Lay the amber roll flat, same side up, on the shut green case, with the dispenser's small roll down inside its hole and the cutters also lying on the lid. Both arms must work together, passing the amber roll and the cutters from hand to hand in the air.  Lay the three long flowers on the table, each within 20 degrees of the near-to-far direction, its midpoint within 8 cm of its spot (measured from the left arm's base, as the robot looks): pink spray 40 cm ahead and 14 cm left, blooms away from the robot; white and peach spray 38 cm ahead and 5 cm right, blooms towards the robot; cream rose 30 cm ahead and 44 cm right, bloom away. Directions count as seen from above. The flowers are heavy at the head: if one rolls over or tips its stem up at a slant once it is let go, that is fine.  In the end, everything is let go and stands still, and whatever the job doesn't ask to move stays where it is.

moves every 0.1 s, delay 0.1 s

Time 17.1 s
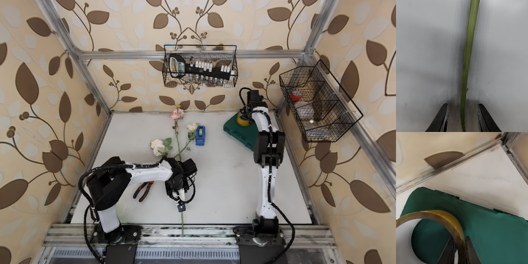C551 R576701438523582552589504454011 L471723334498600500404498473033

R501503495
R501503495
R501503495
R501503495
R501503495
R501503495
R501503495
R501503496
R501503497
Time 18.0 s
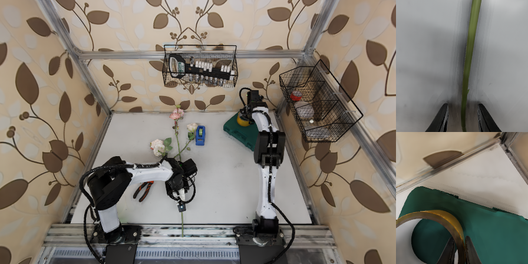C551 R576701438523583551588504454011 L471723334498600501404498473033

R501503497
R500503498
R500502498 L499500500499500500467
R500502498 L499500500499500500467
R501502499 L500500499500500500486
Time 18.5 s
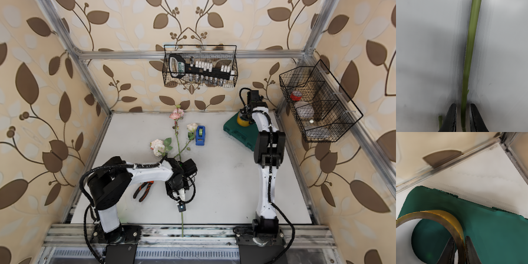C551 R576701438523583551588504454011 L471723334498600500404498473009

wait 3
L500489500
L500479500
L500461500
L502446501
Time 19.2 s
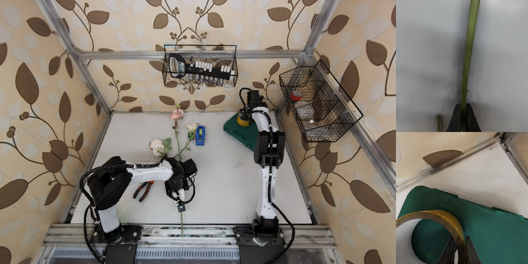C551 R576701438523583551588504454011 L470722333496600499404496474003

L503439502502500497497
L501441500
L497460498
L495477497
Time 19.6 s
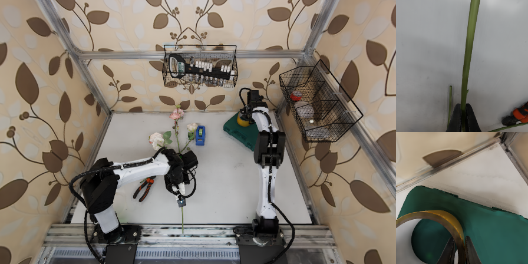C551 R576701438523583551589504454011 L472707334499600500404499474003

L495487497
L498489499
L501489501
L502489502502500498497
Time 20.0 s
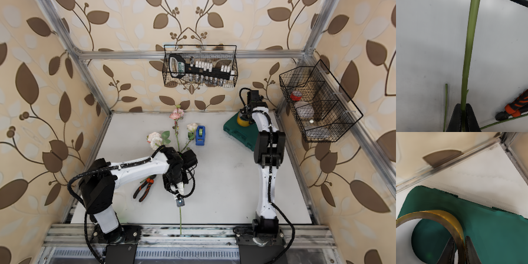C551 R576701438523583551589504454011 L470705333496600498404496474003

L503490503502500498497
L503494502
L501498501
hold
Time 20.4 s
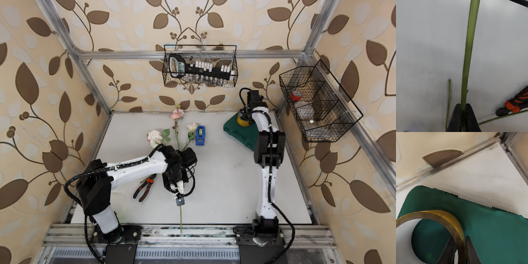C551 R576701438523583551589504454011 L471702334498600500404498474003

hold
R499501500500500500523 L495490507500494500497
R499501500500500500523 L490480513500488500497
R500501501500500500518 L482477524500477500497
R500496506504500500500 L473480531500468500497
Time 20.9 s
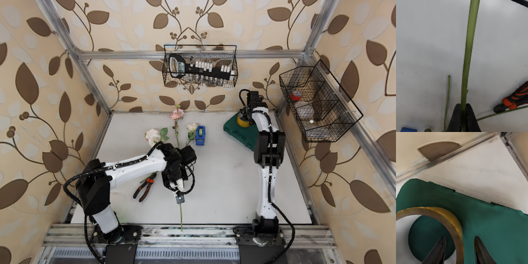C551 R576703435523585548589501454032 L470699336498600500405499469003

R500495507504501500500 L467489534499462501497
R500495508504501500500 L465495534498459501497
R500481506504501500500 L467499534499458501497
R499469504504501500500 L469503536499458501497
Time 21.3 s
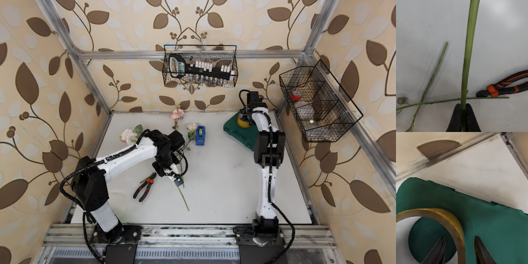C551 R576703435523585547589501454032 L460694347499600501423500436003

R496446500504501501500 L470507536498458501497
R492430496504501501500 L470510538497457501497
R469436481501502504500 L470512538497457501497
R447455466496504507500 L470512537497457501497
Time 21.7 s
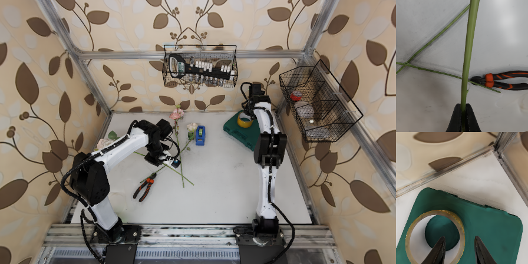C551 R576687436523583551589504454032 L450693359500600502457501410003

R426486451490505511500 L470512537497457501497
R419491448491506513500 L470512537497457501497
R422491448494508513500 L470513537496456501497
R427490453497510514500 L469513537496456501497
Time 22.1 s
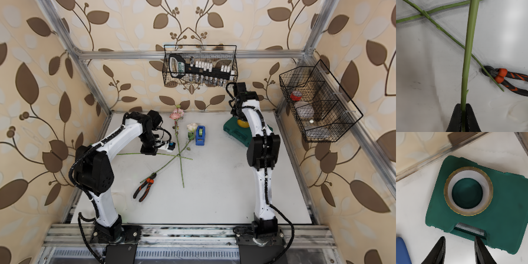C551 R553685423517590541588504453032 L440694372499600502498502400003

R427492456498511515500 L469513536496456500497
R426496457498511516500 L469514535496456500497
R424498457498510517500 L469514534496456500497
R424498457497510517500 L469515535495456500497
